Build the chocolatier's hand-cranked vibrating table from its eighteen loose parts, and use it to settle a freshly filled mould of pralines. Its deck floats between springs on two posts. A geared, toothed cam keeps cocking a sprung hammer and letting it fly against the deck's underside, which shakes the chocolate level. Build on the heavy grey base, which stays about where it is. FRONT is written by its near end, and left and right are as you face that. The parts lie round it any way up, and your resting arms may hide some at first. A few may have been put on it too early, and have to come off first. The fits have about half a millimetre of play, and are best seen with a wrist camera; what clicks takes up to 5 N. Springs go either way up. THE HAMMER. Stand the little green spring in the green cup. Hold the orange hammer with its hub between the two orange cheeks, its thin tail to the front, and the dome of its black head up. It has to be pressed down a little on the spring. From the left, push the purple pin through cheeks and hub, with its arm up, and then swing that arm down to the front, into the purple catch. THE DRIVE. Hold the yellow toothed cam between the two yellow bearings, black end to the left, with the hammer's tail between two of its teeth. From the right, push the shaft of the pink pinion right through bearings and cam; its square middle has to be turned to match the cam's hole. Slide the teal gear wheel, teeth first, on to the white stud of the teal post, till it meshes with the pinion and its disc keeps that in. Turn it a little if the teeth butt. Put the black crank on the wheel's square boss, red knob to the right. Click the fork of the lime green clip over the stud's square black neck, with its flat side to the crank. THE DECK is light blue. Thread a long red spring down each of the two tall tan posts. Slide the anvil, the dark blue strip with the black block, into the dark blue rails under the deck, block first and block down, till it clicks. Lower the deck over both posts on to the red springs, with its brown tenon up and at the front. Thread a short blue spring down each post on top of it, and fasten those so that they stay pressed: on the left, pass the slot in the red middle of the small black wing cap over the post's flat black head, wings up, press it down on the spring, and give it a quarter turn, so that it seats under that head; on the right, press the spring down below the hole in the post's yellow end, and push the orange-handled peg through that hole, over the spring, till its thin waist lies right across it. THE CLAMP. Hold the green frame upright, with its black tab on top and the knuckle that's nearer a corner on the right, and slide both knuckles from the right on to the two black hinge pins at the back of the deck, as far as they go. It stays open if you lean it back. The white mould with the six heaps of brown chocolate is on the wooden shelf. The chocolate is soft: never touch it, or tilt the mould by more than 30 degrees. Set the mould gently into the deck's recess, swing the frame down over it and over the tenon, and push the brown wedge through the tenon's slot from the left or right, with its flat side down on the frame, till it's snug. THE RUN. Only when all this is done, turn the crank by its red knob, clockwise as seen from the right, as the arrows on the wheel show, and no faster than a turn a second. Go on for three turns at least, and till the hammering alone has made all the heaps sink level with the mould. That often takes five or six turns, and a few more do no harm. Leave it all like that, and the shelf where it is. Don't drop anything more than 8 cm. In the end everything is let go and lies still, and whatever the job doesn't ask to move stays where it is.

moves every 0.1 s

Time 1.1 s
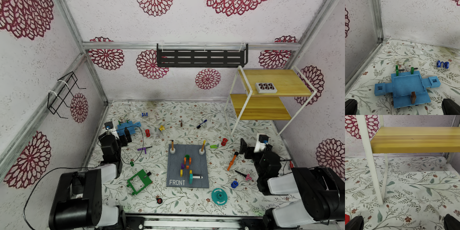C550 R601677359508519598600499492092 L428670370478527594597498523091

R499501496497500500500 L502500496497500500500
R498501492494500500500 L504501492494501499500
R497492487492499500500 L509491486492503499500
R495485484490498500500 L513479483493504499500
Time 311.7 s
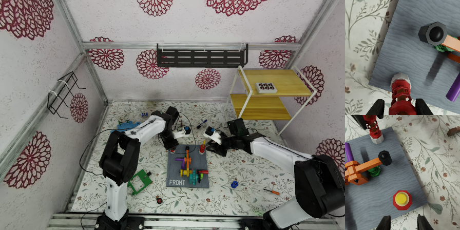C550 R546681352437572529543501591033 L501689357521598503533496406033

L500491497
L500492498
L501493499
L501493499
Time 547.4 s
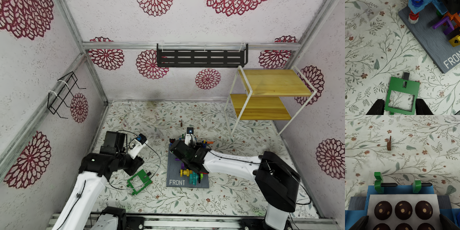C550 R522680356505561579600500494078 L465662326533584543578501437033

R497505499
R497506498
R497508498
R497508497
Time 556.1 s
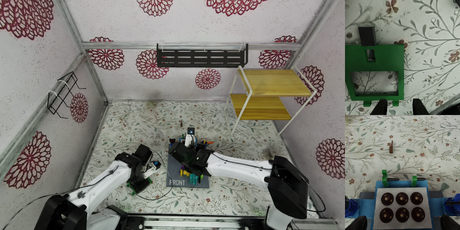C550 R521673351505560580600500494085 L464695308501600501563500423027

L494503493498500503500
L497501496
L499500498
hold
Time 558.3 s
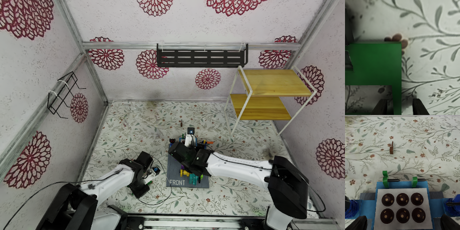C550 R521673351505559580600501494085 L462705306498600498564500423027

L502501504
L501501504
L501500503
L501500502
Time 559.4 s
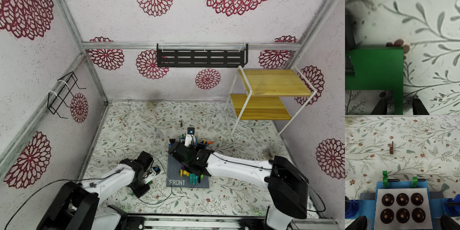C550 R521673351505559580600501494085 L462706306498600499564500423027

L502498503
L501498503
L501498502
L501498502
L501498502
L501498502
L501498502
L501498502
L501498502
L501499502
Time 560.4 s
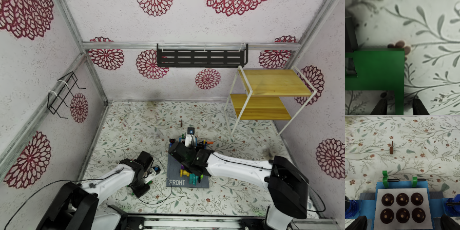C550 R521673351505559580600501494085 L462705307499600499564500423027

L501499502
hold
L500499501501500500473
L500500500500500500473
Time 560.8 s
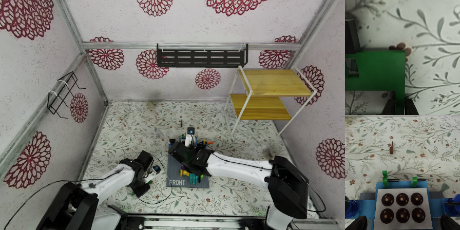C550 R521673351505559580600501494085 L463705307499600500564501423010

L500500500500500500491
L500501500500500500493
L500500500500500500493
L500501499500500500493
L499501499
L499500499
L499501499
hold
R503496496493498503463 L498494496499500501493
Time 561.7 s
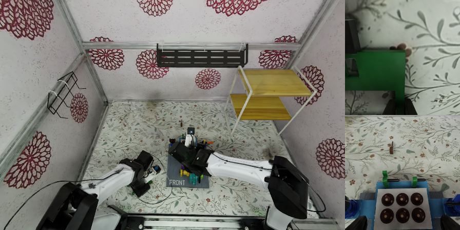C550 R521673351505559580600501494085 L463705307499600500564501423008

R505492492487496505463 L497487494498501502493
R507481489482495510482 L501479499502500502493
R507471488479494514500 L506474505506500501493
R506463488478495517500 L510477509509499500493
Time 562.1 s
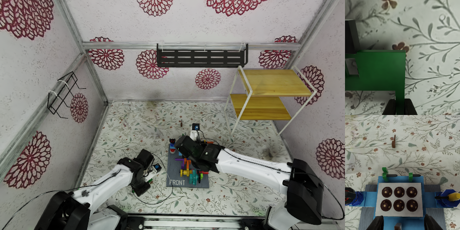C550 R524665348496569572600509497048 L464699309500600505562504422008

R504460486477494518500 L511481511510497500493
R501476487482495513500 L506489507506497500493
R502479485481494513500 L507490509508496500493
R502478484478494514500 L509488512510496499493
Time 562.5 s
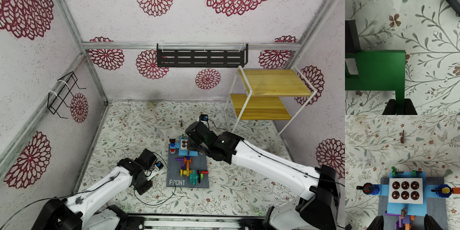C550 R525654346482577561597524498048 L467696310500599513562510422008

R501481488482495512500 L509489512509497499493
R501469488483495515500 L512487515511496498493
R501467483481494516500 L514486517513496498493
R499474485484494513500 L512488515511496498493
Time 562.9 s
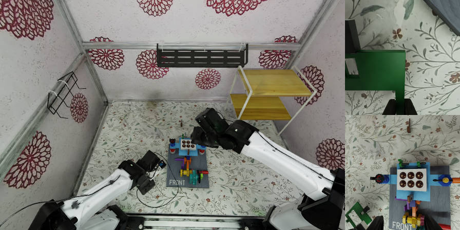C550 R527645344470581550593536497048 L470693312501598522562516424008

R501469487483495515500 L513486517512496497493
R501468483481494516500 L514485518514495497493
R500473487484495513500 L513486516512496497493
R499473489485495513500 L519480521517495495493
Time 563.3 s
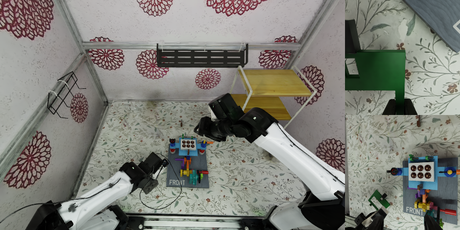C550 R529634343458581541587548495048 L473691315502595531564522426008

R499476489483494513500 L525474526522494494493
R498477495487496512500 L534468530528495493493
R498481503491498510500 L536464533531493491493
R495495500492497506500 L535462535532491490493
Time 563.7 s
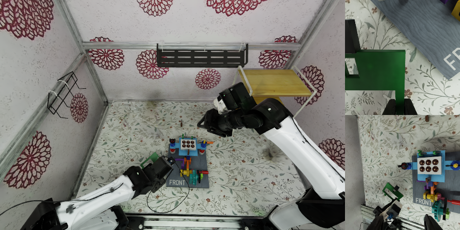C550 R531625342449578536582557492048 L483685319507586550564535432008

R494501500493497504500 L535461536532490490493
R494504500494498502500 L535460536532490489493
R495503501495498502500 L535460535532491489493
R494503502496498502500 L534460533532491489493
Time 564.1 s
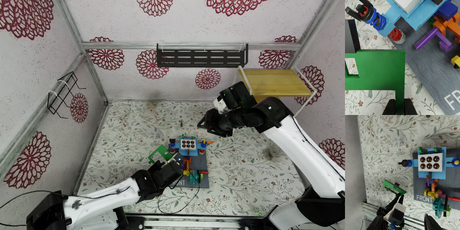C550 R531625341448579533582557492048 L493677326510569572568547445008

R494502503496498502500 L534459532532491489493
R495502503497499502500 L534459531531491489493
R497501501 L534458530531492488493
L534456529531493488493
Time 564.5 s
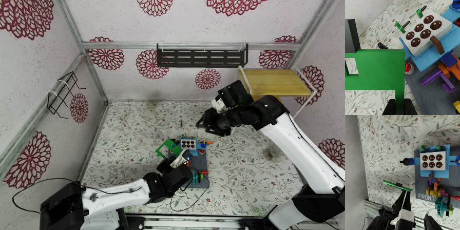C550 R529626342447579530581558491048 L503671333511548587573555460008

L534455527532494489493
L533457525530494489493
L529460521528495490493
L523464517524495490493
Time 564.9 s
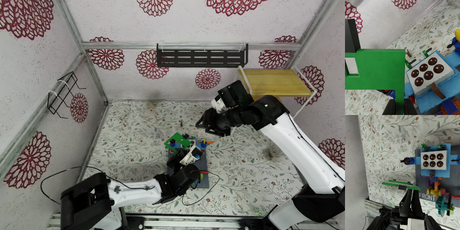C550 R529626342446579530581558491048 L513663339511525596577559476008

L518466514520496490493
L515470511517497491493
L513474509515497492493
L511478507512498493493
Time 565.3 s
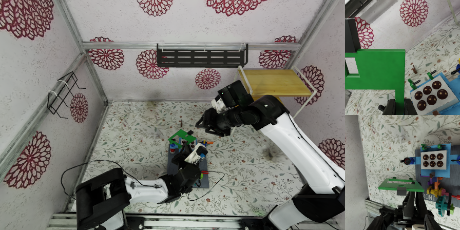C550 R529626342446579530581558490048 L517659342511511599579559485008

L510480506511498493493
L508481505509498493493
L508486505507499495493
L508491505506499498493
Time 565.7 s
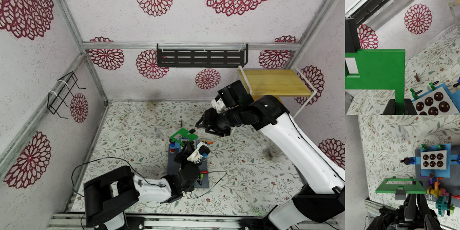C550 R529626342446579530581558490048 L519656344510504599580559489008

L509494505505499499493
L507496504504500499493
L505495503503500498493
L503494502503500497493
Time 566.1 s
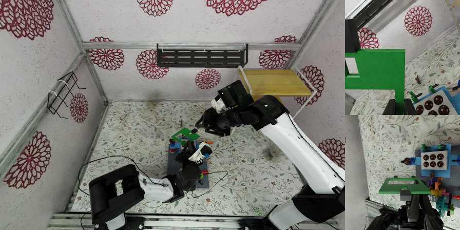C550 R529626342446579530580559491048 L520656344511502599579561490008

L503495501503500496493
L504495501502500496493
L503497501502500497493
L503498501
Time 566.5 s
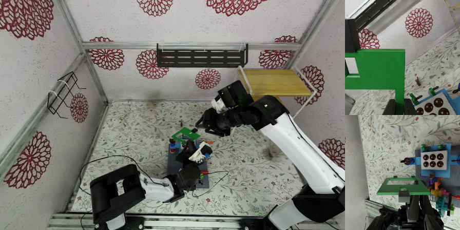C550 R529626342446579530580559491048 L521655344511501599580560491008

L502498501
L501498500
L500498500
hold
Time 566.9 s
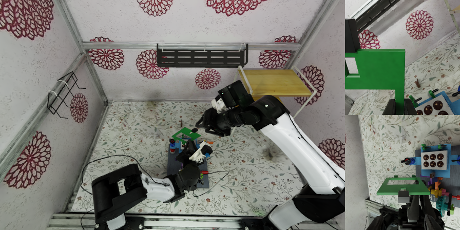C550 R529626342446579530580559491048 L521655345511500599581559492008

hold
hold
R495504504501500500500
R489508507503500501500
R490508507
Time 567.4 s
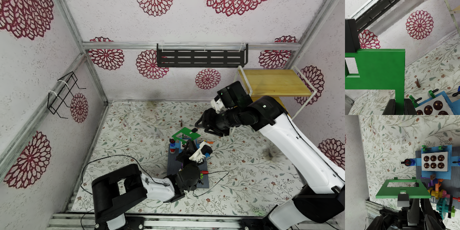C550 R528628343446578530580559491048 L521655345511500599581559492008

R490508507
R490506506
R490507505
R491508504
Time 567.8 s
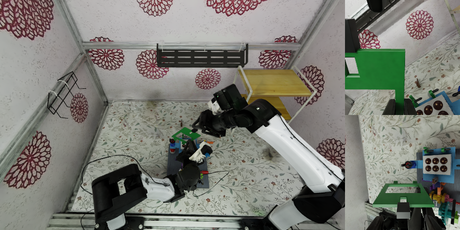C550 R527630344445578531580560491048 L521655345511500599581559492008

R492506504
R493506503500500499500
R494508502
R494511501498500498500
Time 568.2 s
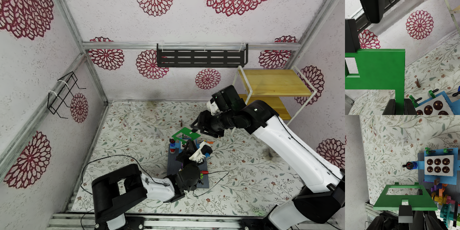C550 R525631344445577532580560492048 L521655345511500599581559492008

R494511502
R496510502
R496510503
R496510502
R496510502
R496509502
R497509503
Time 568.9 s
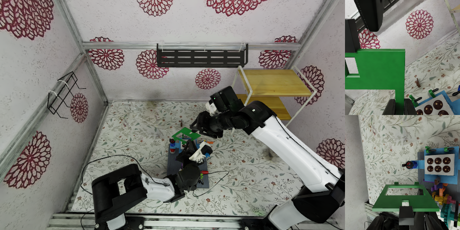C550 R524632344446578531580559491048 L521655345511500599580559492008

R498506502
R499502502
hold
hold
hold
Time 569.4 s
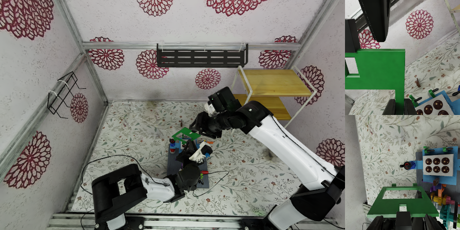C550 R524634345447579530581558490048 L521655345511500599580559492008

R500499500501500500460
R500499500501500500460
R500498500501500500473
R500499500501500500486
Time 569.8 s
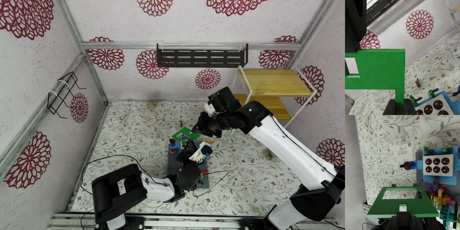C550 R524634345447579530581558490015 L521655345510500599580559492008

R500498500501500500486
R500499500501500500486
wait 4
L501500500500500500514
L501500500500500500512
L501500500500500500510
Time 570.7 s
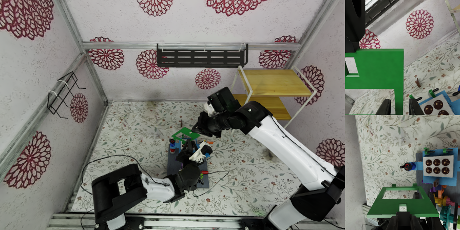C550 R524634345447579532581558491015 L521655345510500599580559492019

hold
hold
R501499498
R501499498 L500501492
R501498499 L500501485
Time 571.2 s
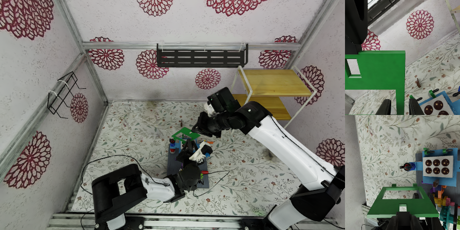C550 R524634345447579531581558491015 L522654344510500599580559492019

R501498499 L499501485
R501498499 L496501484
R501498499 L492502486
R501498499 L491504485
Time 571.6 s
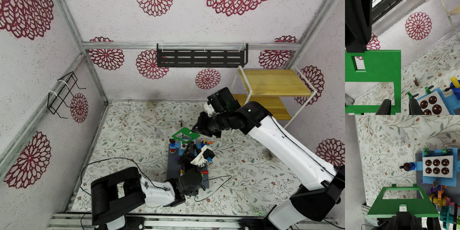C550 R524634345447579531581558491015 L522654339511499599581558492019

R500498499 L493504486
R500498499 L493503488
L493502489
L493502489
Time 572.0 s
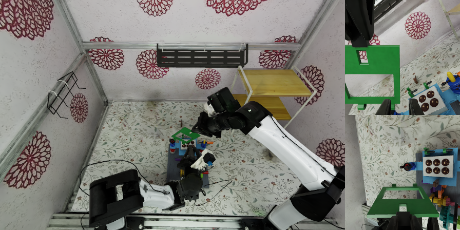C550 R524634345447579531581558491015 L522654336511499599580559492019

L493503489
L492503492
L493503495
L493502497
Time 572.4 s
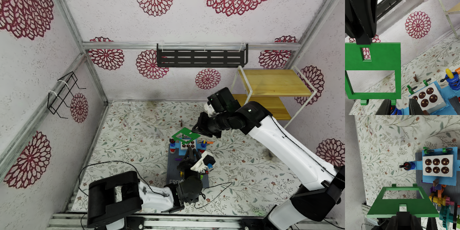C550 R524634345447579531581558491016 L522654334510500599580559492019

L494502497
R500498500 L495502497
L495502497
L496502498
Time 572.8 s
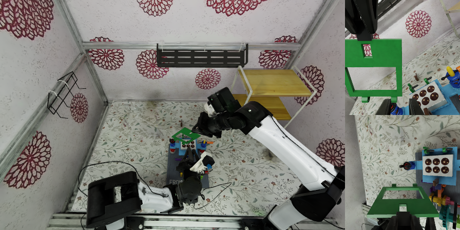C550 R524634345447579531581558491016 L521655334510500599580559492019

L497500499
hold
hold
hold
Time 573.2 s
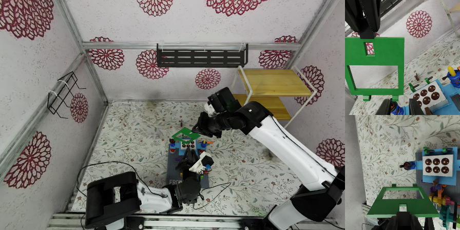C550 R524634345447579531581558491016 L520654334510499600580559492019

hold
hold
R504504504501501494490 L494505499494502502500
R509509508503503487490 L487509498488504504500
R511515514505503480490 L477509495481506502500
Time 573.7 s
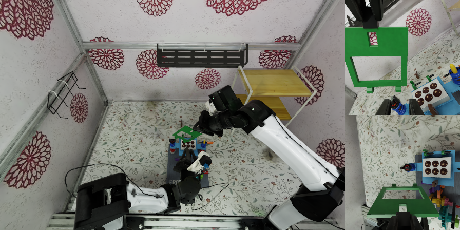C550 R525631346450579535582556492016 L517652333511504599581558489019

R511526518506503473490 L472514493476508501500
R510534520505503469490 L467522493472507502500
R512535520505503468490 L465528491469507504500
R513531520507503468490 L464527490467507504500
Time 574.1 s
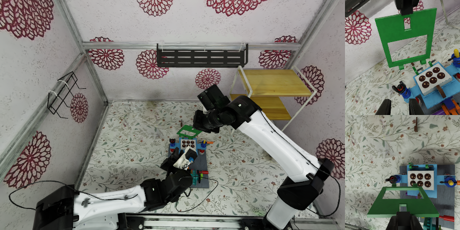C550 R526635351469586541593536494016 L506652331518524595582550472019

R514528520508503468490 L462522488467506502500
R512527520508502469490 L462518486467506501500
R510526520507502471490 L463516483467507500500
R507527517506502476490 L464515482467508500500
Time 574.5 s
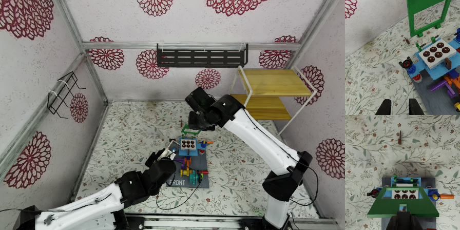C550 R526640356489587548599515496016 L493652331521548585582539458019

R505527515505502481490 L465513480467508499500
R504527510503501486490 L467511478467509498500
R502528507501501490490 L470509477468511497500
R501531505499501492490 L473506476469512496500
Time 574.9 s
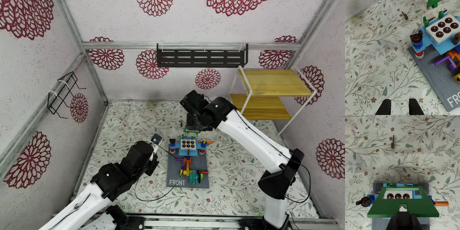C550 R527643358496586551600507496016 L478653329523568570584523450019

R501529503499501493490 L478504475471513495500
R501524503500501494490 L489503476477513495500
R502520502500501494490 L495503480480513496500
R503516501500501494490 L496503483483512496500
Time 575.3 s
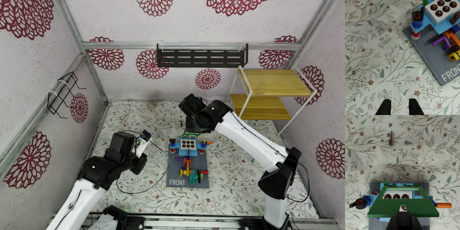C550 R526648359498587549600505496016 L470653326528580553581509443019

R504514500500501494490 L494499488486509496500
R505514500500501494490 L495497490489507496500
R505514500500501494490 L499496492492507497500
R504512500500501494490 L500496495494505498500
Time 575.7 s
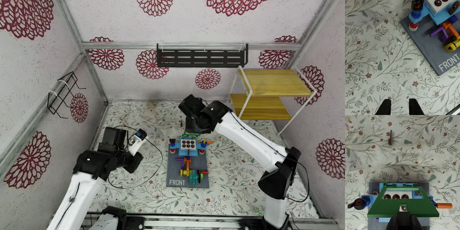C550 R526649359498587549600505496016 L467653325531583546580503440019

R504510500500501494490 L499496498496504499500
R504510500500501494490 L498495500497503499500
R504510500500501494490 L496494501497502499500
R504510500500501495490 L499495501497502498500
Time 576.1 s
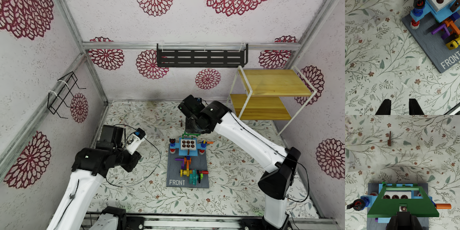C550 R527649359500587550600503496016 L465652326530584545579504439019

R504511500499501496490 L501496499497502498500
R503510500499501497490 L504497498497502498500
R501506501 L504497498498502498500
R500504501 L504496498498501497500
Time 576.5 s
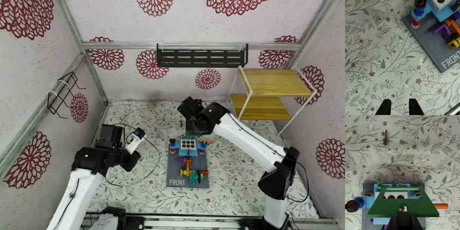C550 R528650359503587550600500495016 L465652326530584544579504439019

R499503500 L503496498498501497500
R499503500 L503497498498501498500
R498502500 L502499499
R499501500
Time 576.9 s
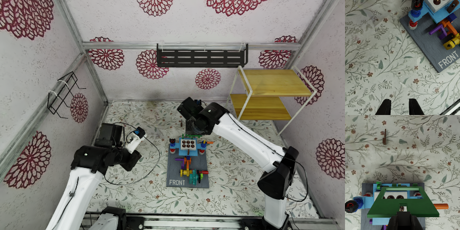C550 R528651359503587549600499495016 L465652326532584543578502438019

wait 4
R499500500
hold
R498500500
R498500499
R497500500
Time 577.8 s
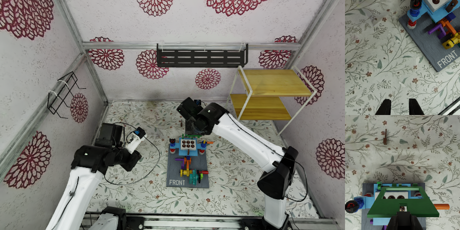C550 R527651359503587550600500495016 L465652325532585542578501438019

R497500500
R497500501
R497499501
R497498501
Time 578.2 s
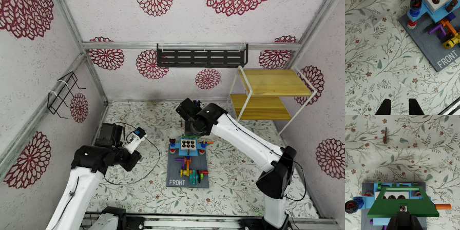C550 R527652358503587549600499495016 L465652325532585542578501438019

R497496501
R497496501500500501490
R496496501
R496496501
R497496500
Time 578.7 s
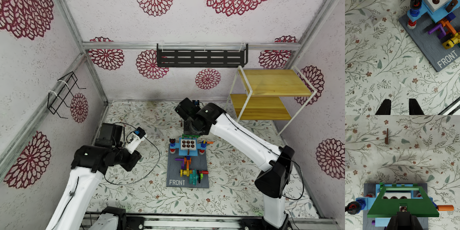C550 R526652359503587549600499495016 L465652325532585542578501438019

R498497499
R498497499
R497497499
R497497499
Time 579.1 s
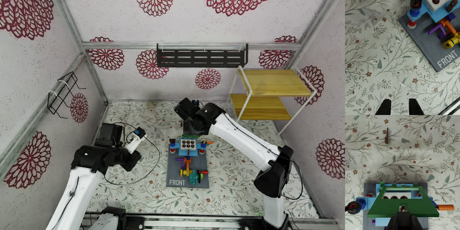C550 R525652359503587549600499495016 L465652325532585542578501438019

R497496500
R498497500
R498497499
R498497499
